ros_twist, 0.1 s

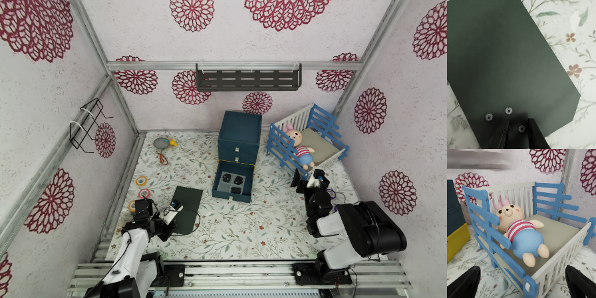R 357 -311 143, 99 -15 -4, -15 -99 -1, 94. L 184 273 24, 39 -34 -86, -66 -75 0, 21. Camera -116 62 882, 64 -1 -77, -1 -100 0

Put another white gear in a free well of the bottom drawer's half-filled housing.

right_twist: {linear: {x: 0.000, y: 0.000, z: 0.000}, angular: {x: 0.00, y: 0.00, z: 0.00}}
right_gripper: {position: 0.094}
left_twist: {linear: {x: 0.002, y: 0.000, z: -0.009}, angular: {x: 0.00, y: 0.00, z: 0.00}}
left_gripper: {position: 0.022}
